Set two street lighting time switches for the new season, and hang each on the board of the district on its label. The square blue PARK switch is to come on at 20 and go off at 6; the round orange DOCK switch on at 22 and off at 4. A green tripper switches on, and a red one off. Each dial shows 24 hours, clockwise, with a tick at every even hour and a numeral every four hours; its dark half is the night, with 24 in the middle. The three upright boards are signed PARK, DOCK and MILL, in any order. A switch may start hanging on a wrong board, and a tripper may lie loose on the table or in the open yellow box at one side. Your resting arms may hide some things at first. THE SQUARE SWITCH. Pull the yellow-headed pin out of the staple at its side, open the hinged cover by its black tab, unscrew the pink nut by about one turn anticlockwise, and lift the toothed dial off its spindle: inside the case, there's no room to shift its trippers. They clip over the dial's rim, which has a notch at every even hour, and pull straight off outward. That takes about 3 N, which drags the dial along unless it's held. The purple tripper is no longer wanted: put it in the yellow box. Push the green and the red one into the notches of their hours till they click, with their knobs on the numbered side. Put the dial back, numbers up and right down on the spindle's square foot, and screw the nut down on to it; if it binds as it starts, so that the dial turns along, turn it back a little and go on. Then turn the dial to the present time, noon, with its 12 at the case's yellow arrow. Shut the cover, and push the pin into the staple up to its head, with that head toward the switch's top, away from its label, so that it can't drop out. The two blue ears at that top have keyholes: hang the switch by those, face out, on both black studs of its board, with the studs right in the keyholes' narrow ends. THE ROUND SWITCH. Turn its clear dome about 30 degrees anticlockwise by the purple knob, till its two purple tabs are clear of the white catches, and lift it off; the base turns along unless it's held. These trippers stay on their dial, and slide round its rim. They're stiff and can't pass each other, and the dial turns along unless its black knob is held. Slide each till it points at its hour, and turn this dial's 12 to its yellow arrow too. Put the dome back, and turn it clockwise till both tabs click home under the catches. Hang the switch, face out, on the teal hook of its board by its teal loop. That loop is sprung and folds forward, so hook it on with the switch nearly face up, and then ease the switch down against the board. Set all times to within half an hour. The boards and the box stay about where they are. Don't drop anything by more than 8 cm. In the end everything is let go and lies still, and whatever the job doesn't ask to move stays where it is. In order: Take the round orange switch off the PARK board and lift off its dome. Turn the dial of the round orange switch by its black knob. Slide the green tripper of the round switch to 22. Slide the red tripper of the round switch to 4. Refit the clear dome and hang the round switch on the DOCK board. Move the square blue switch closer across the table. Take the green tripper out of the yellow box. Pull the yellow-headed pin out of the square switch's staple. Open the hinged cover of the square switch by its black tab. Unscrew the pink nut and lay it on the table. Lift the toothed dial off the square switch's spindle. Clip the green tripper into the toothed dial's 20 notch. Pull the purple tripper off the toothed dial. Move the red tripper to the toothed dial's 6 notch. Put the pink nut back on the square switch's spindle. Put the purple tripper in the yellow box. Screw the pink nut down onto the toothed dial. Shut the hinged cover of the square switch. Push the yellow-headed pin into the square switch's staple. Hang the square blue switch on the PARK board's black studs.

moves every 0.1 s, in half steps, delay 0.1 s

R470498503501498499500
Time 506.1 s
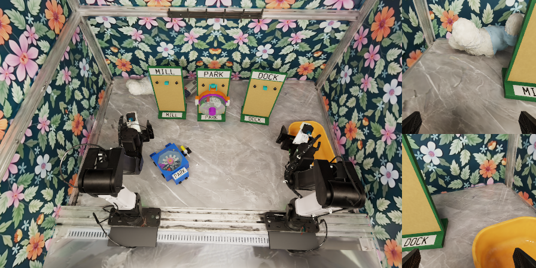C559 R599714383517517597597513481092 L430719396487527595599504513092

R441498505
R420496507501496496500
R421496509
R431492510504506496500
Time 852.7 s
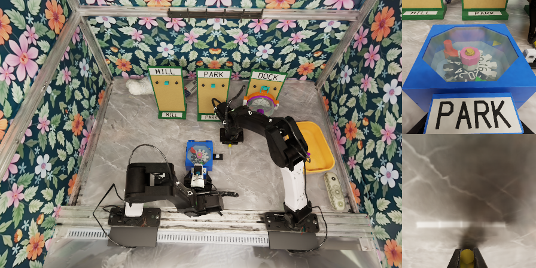C559 R534744382502600507600498497013 L498740346505537593600502494067

R477410504499500518490
R466428498495500528490
R452458496493500540490
R441478499492498547490
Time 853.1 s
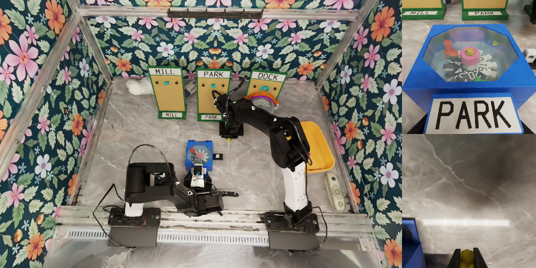C559 R531736384497600505600504496013 L498740346505537593600502494067

R448480501496498540490
R446486502497498538490
R446490502499498537490
R446494502499498537490
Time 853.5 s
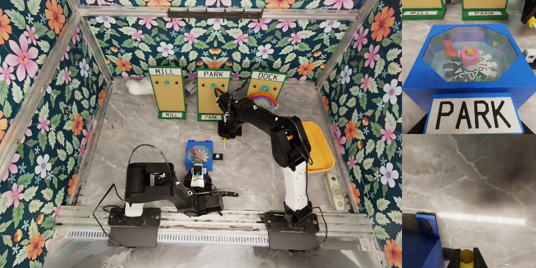C559 R526736384482598502598518495013 L498740346505537593600502494067

R456492503498498531490
R463494504500500527490
R469496501501500523490
R470502497499500518490
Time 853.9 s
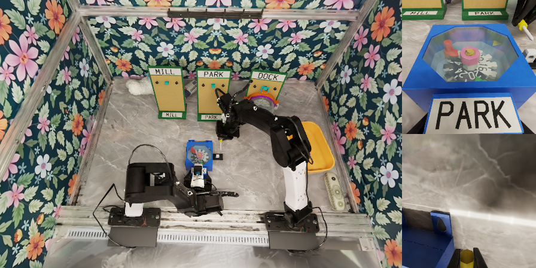C559 R522737383472596500596528495013 L498740346505537593600502494067

R474496498501500517490
R477494498501500514490
R480498495501500514490
R481498494500500511490
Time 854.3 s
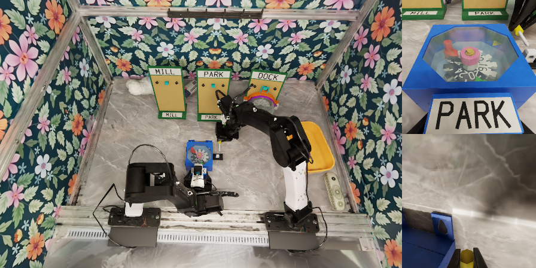C559 R521739383469595499595531496013 L498740346505537593600502494067

R483494495500502511490
R483486501502502510490
R483484503502502510490
R483482503502500510490
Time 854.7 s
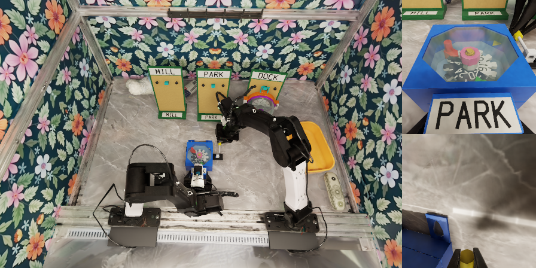C559 R521741382468595499595532495013 L498740346505537593600502494067

R485482502502500510490
R485482502502500510490
R485482502502500510490
R490484502502500507490
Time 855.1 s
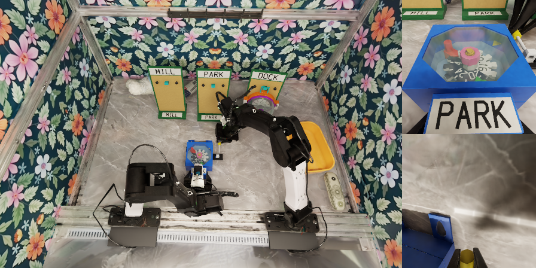C559 R520741382467594499594533495013 L498740346505537593600502494067

R493486502
R496488502
R497490503
R499492501
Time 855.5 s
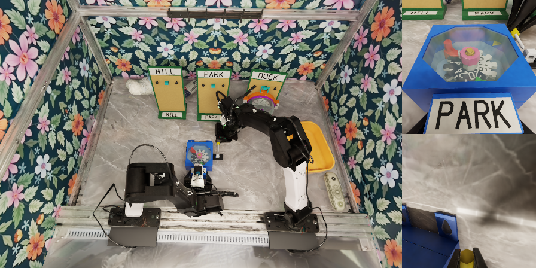C559 R519740382464593499593536495013 L498740346505537593600502494066

hold
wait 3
R500500494
R501500490
R499500486
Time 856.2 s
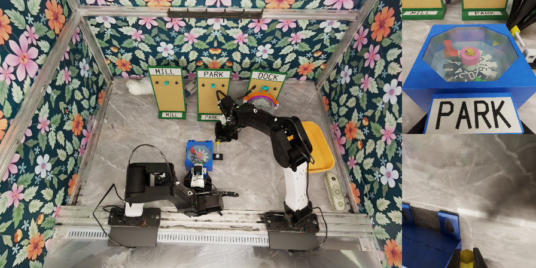C559 R519739382464593500593536495013 L498740346505537593600502494066

R499502483
R496504480
R496504480
R496504480
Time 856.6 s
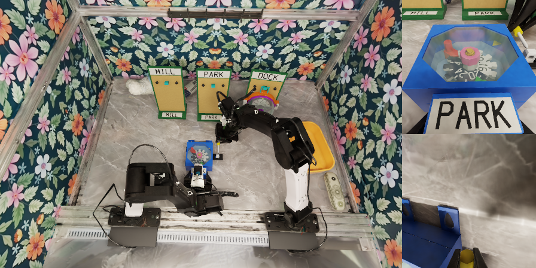C559 R520738380464593500593536495013 L498740346505537593600502494066

R498504482
R498504482
R498504482
R498506485
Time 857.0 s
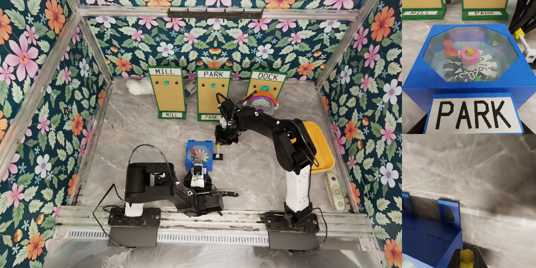C559 R519738378463593501593537495013 L498740346505537593600502494066

R500506489
R500506489
R500506489
R500506489
R500506489
R500506489
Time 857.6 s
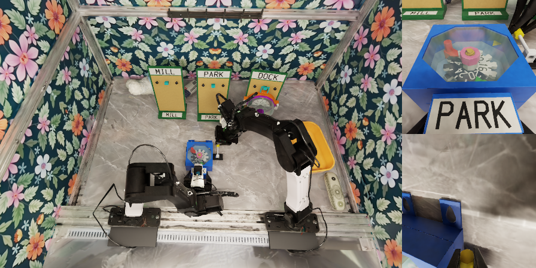C559 R519738378463593502593537495013 L498740346505537593600502494066

R501504490
R503502497
hold
R503498503
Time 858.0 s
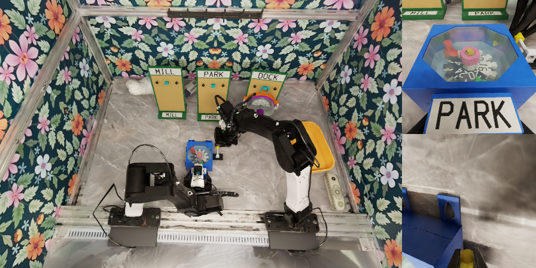C559 R519739376464593500593536495013 L498740346505537593600502494066

R502498504
R502498504
R502500504
R502500504
R502500504
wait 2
R500500492
R498498479
R500500470
R497500468
R497500470
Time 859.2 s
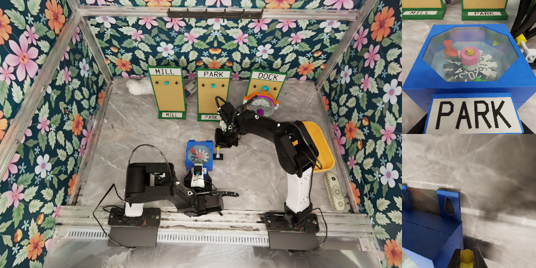C559 R519738374463593501593537495013 L498740346505537593600501494066

R498500479
R498500482
R498500479
R499500475
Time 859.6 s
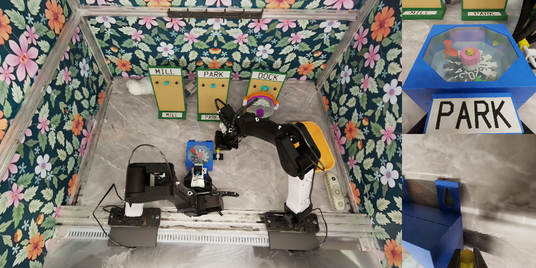C559 R519738371464593501593536495013 L498740346505537593600501494066

R498500473
R498500482
R499500486
R498500490
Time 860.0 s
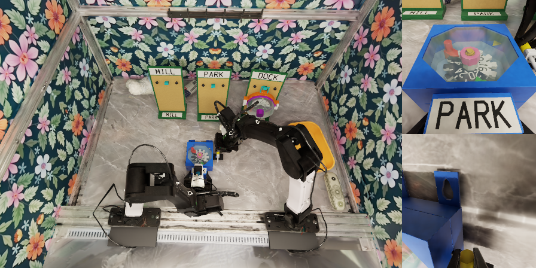C559 R519738369464593501593536495013 L498740346505537593600501494066

R498500490
R498500490
R498500490
R500500492
R500500494
R498500496
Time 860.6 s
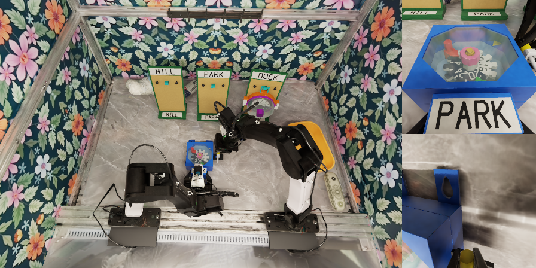C559 R519738368464593501593536495013 L498740346505537593600501494066

R498500496
R498500496
R498500496
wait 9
R500500497499500501516 L500500500500500500527
R500498497499500501516 L500500500500500500527
R500500497499500501513 L500500500500500500524
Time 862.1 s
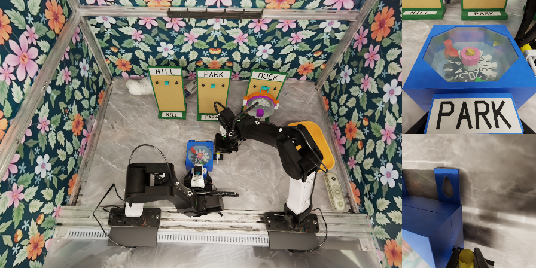C559 R518738368464593501593536495021 L498740346505537593600502494080

R503506503
R505508510
R503508511
R513482512 L505486480
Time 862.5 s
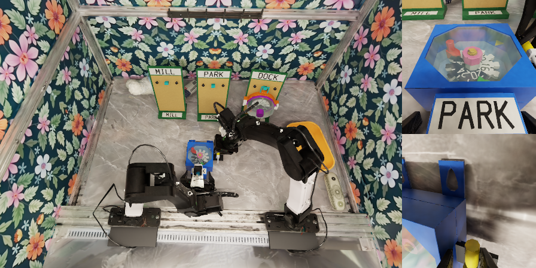C559 R518737366463593499593537495028 L498740346505537593600503494092

R526456510 L504474457
R531430507 L503462440501496496500
R533408511 L497454435501494496500
R520424513507498501500 L466444472504498498500
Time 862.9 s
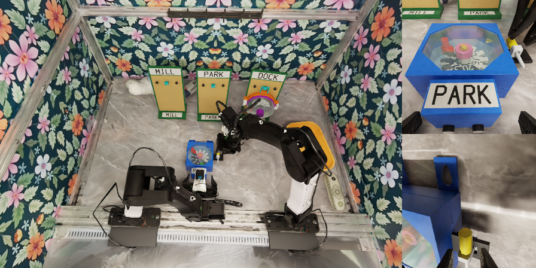C559 R521733366464593498593536494028 L501737339507538592600500493092

R512456508 L435438508507506501500
R507484501 L419432534509512503500
R504494501 L447442533508512500500
R502492507 L471444531510518501500
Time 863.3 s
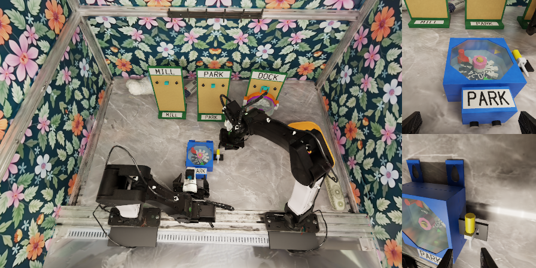C559 R523726366464593500593536494028 L491728339510536593600497490092

R500492508 L476446529510522504500
R499492510 L462438535511524502500
R499492510 L480446528507522501500
R500494508 L487446526507526501463
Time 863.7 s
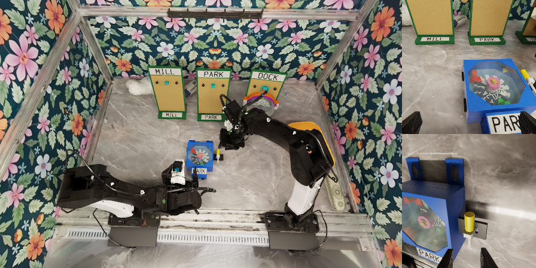C559 R523726366464593499593536495028 L483719345516530594599495484092

R500498506 L485448527506530505463
L471446531507534507480
L487452520507532504500
R480498484495500490500 L489460517507538510485
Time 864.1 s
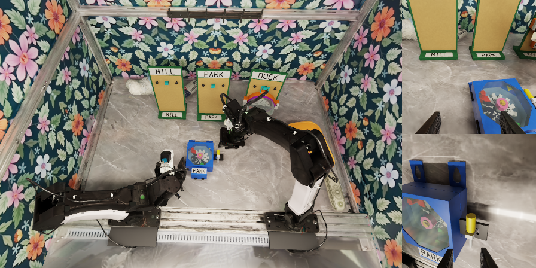C559 R523725367463593500593537496028 L475709351522524594597490479056

R459494465492500482500 L488474519505542515485
R442494451489500474500 L471464528506542511492
R453510448486500474500 L493470513506544508500
R464520445482504467500 L506474508505554510500
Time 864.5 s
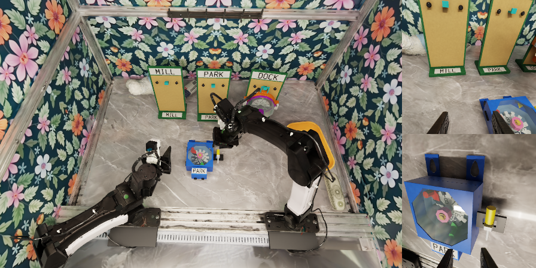C559 R515721364467594500594533499028 L464702358525521595597492477041

R471520443480508463500 L512456508509560503500
R461514442480508460500 L492432520515558495500
R470514445485506467500 L514428508520558494500
R475516442482506464540 L527426506524568495500
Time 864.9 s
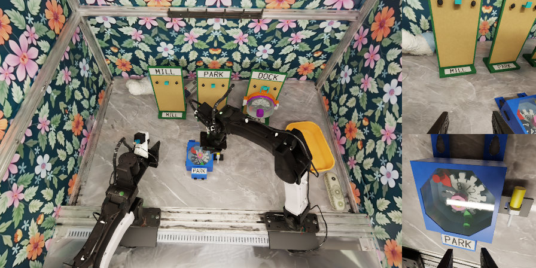C559 R505720358478597494598522499028 L454702364530525592595493471041

R479516440482508461540 L520416511531570493500
R465514438481506458540 L492404523537564493500
R478518439484504461525 L505404515539558496500
R502522453486506468516 L506400514545560501500
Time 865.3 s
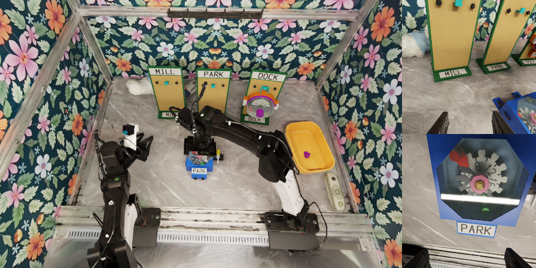C559 R495718351489599489599511499082 L448700370546524585589484457041

R529522472489508474500 L494402516547558502500
R531520485492508479500 L473404524547554505500
R521520492497506483500 L478422518540546507500
R515520495497504486500 L490428507539544508500
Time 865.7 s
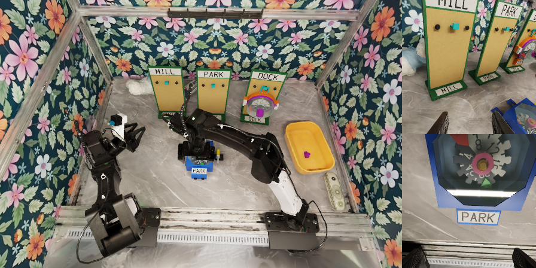C559 R495718346496599485600504498091 L441694376561514578579483442041

R514520497498504487500 L493430502540540510500
R511520497498504490500 L487442505533536509500
R508514497498502493500 L487452502527532506500
R506510497 L494454497524528506500
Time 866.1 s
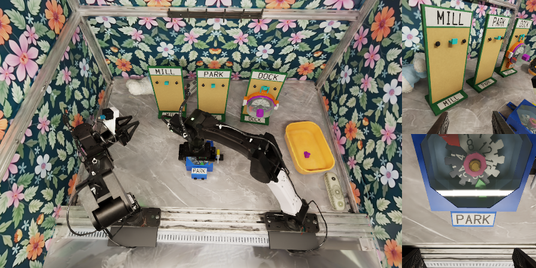C559 R496720346500599484600500496091 L437689380570506571572488431041

R506508497 L497458494523524508500
R504508496 L498460493520522508500
R503504497 L497462494519520509500
L496466496516518509500
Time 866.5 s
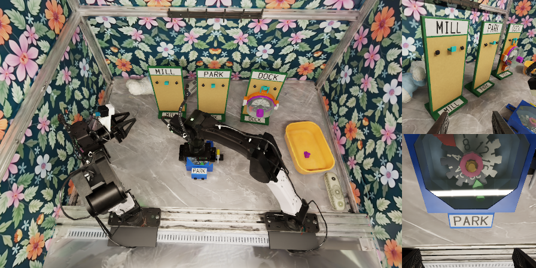C559 R497721346501599484600498496091 L435686382574502567567491426041

L496470496514518508500
L498474493513516507500
L501478490512514508500
L505480486512512508500
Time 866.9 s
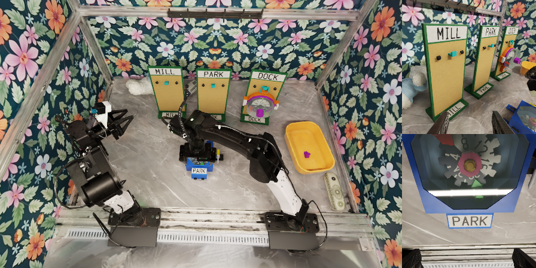C559 R497721346502599484600498496091 L433685383577500564564492423041

L505480486510510510500
L505484486510508510500
L505488488509508508500
L503492491507506507500
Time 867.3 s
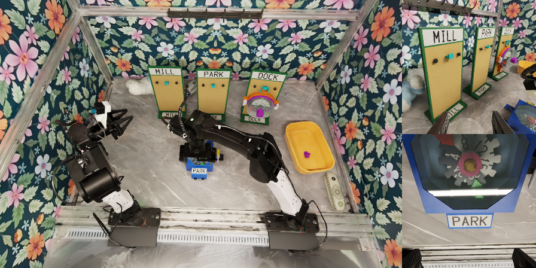C559 R497721346502599484600498496091 L433683382579500562562495421041

L501496496503504503500
hold
hold
hold
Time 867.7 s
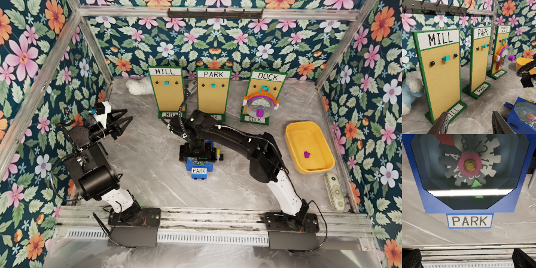C559 R497721346502599484600498496091 L434682381580500560560499420041

hold
hold
hold
hold
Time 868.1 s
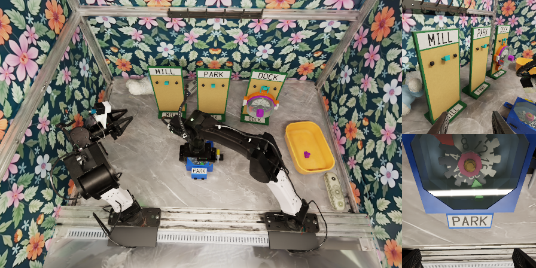C559 R497721346502599484600498496091 L434682381580500560560499420041

hold
hold
R503526497
R504550493499502501500
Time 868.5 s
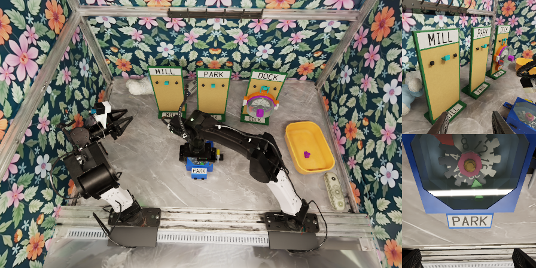C559 R497721346502599484600498496091 L434682381580500560560498420041

R503546494
R492534500503502508500
R480522504506502514500
R485516502505502513500
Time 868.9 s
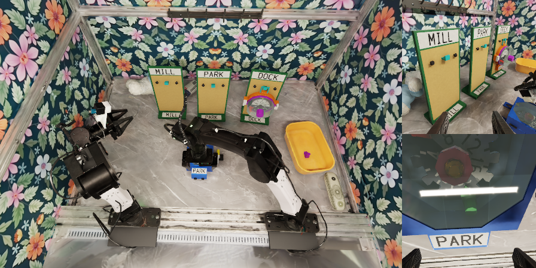C559 R500731344506598481600493496091 L434682381580500560560498420041

R485512502505502513500
R482506502508502512500
R486508501506502511500
R486498501505502510500
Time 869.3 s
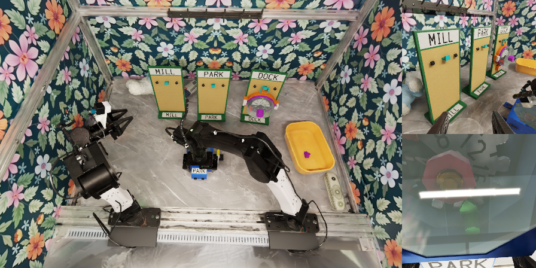C559 R500737344505598481600494496091 L434682381580500560560498420041

R485494502506502511500
R486496503507502510500
R486502503506500508500
R487504505507500507500
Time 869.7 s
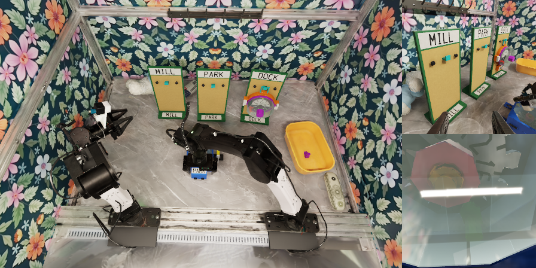C559 R500739343503598480600496495091 L434682381580500560560498420041

R487506505507500507500
R490506505506502505500
R492500506506502505500
R493496507507502504500
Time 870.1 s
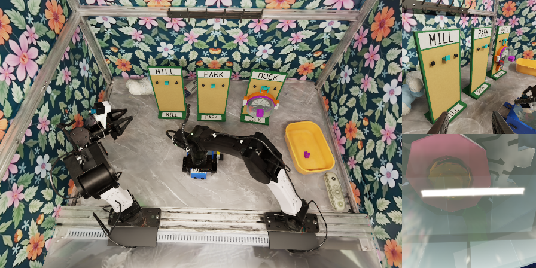C559 R499740342502598480600497496091 L434682381580500560560498420041

R493496507507502504500
R493496507507502504500
R495494506507502504500
R496494507506502503500
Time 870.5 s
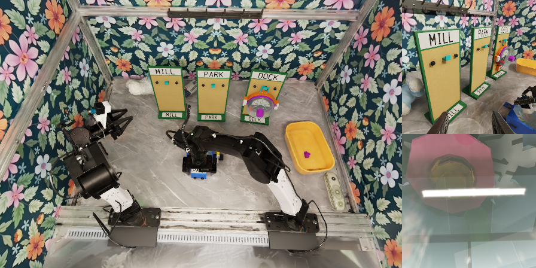C559 R499741342502598481600497495091 L434682381580500560560498420041

R496492507506500503500
R496492507
R497492506
R497492503
